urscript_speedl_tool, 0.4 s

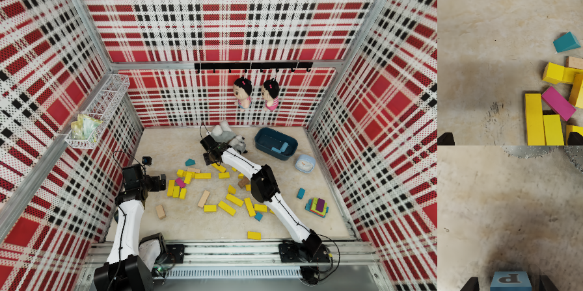R -48 863 600, -19 87 47, 93 0 37, 45. L -302 740 402, 0 72 70, 100 -1 0, 89. Camera 888, 0 78 63, 100 1 0

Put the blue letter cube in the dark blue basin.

speedl(in_tool([0.001, -0.002, 0.001, 0.00, 0.00, 0.00]), a=5) # right
rq_move(129) # right
speedl(in_tool([0.000, 0.000, 0.000, 0.00, 0.00, 0.00]), a=5) # left
rq_move(0) # left
